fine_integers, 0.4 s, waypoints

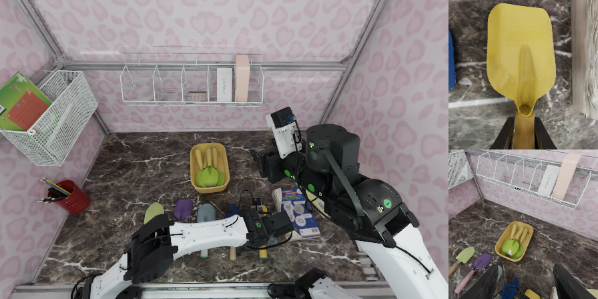R 274 -161 422, 81 43 -40, 47 -88 0, 61. L 183 -193 46, 28 -23 -93, -3 -97 23, 20. Camera -45 -59 803, 64 -1 -77, -1 -100 0
27399,-16072,42190,-23566,-5879,-15334,6104,18298,-19298,4565,28801,23,4099,1972

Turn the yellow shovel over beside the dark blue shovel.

27403,-16081,42189,-23568,-5886,-15339,6232,18562,-18448,1984,29260,13,4454,0
